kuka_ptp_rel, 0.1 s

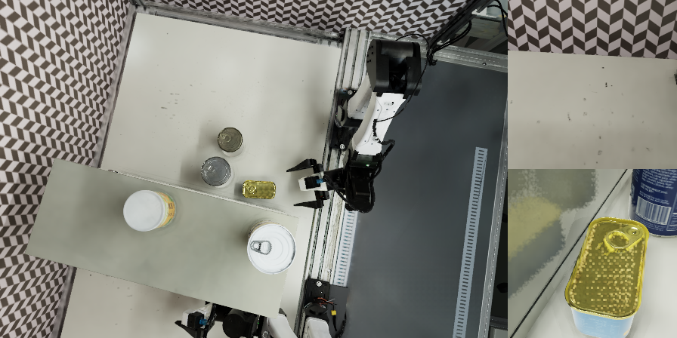R joints 95 77 22 1 64 51, 130 -56 91, 87 33 -37, 36 -93 -1, 95. L joints -2 91 14 68 -6 -1, 379 316 120, 98 9 -16, 9 -100 0, 95. Camera 232 4 1038, 3 -9 -100, -98 -18 -1

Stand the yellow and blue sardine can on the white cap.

R: PTP_REL {A1 -0.10, A2 1.01, A3 -0.03, A4 0.74, A5 -0.05, A6 0.32}
R: GRIP(95.0)
